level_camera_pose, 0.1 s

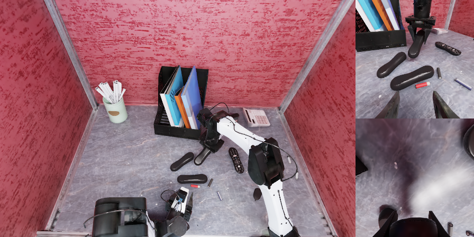R 167 844 517, 0 100 5, 76 3 -65, 44. L 45 825 292, 40 21 89, 91 0 -41, 50. Camera 910, 1 76 65, 100 -1 0
R542711379500600505576503435044 L511706323540521589591500459050

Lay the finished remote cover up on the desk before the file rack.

R540720379501600502575501434000 L515700322545514588588510454049
